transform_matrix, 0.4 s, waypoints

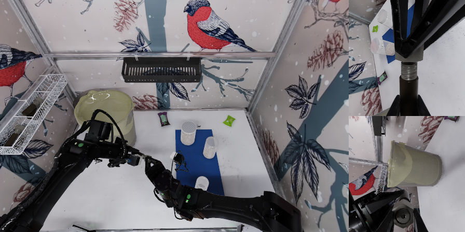R 252 65 254, 83 52 -18, -5 -25 -97, 26. L 293 128 241, 31 -64 -70, -75 29 -59, 21. Camera -83 -33 894, 67 0 -75, 0 -100 0
right matrix: 0.549 -0.052 0.834 0.252 -0.816 -0.248 0.522 0.065 0.180 -0.967 -0.178 0.254; gripper: 0.026
left matrix: -0.581 -0.754 0.307 0.293 -0.712 0.288 -0.641 0.128 0.395 -0.591 -0.704 0.241; gripper: 0.021

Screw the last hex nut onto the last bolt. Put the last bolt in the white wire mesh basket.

right matrix: 0.553 -0.076 0.830 0.252 -0.825 -0.192 0.532 0.066 0.119 -0.978 -0.169 0.257; gripper: 0.000
left matrix: -0.597 -0.736 0.320 0.295 -0.704 0.288 -0.649 0.128 0.386 -0.613 -0.690 0.246; gripper: 0.000
